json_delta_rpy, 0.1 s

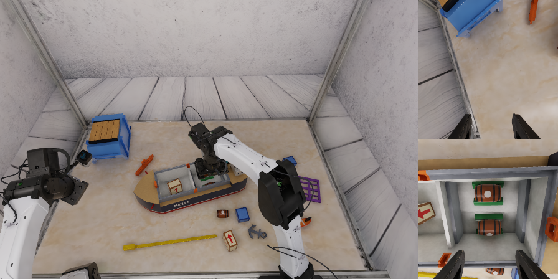R 355 -59 111, 15 5 -99, 24 -97 -1, 61. L 261 372 201, 53 14 -84, -33 -87 -36, 44. Camera -136 -49 865, 66 -1 -75, -2 -100 -1

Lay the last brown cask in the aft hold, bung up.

{"right": {"position": {"x": -13.7, "y": -4.8, "z": 3.7}, "rotation": {"roll": -0.1, "pitch": -1.4, "yaw": -1.9}, "grip": 0.67}}
